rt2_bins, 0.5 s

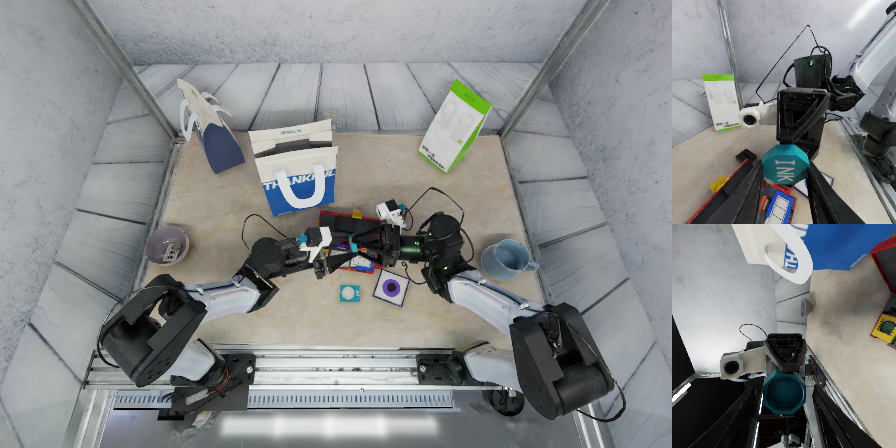R 253 -49 203, 9 99 -6, 0 -6 -100, 57. L 252 -29 198, 23 -97 4, -97 -23 1, 40. Camera 0 0 850, 43 0 -90, 0 -100 0

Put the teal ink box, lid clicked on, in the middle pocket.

0 126 115 129 128 128 126 93 128 128 126 129 129 128 255
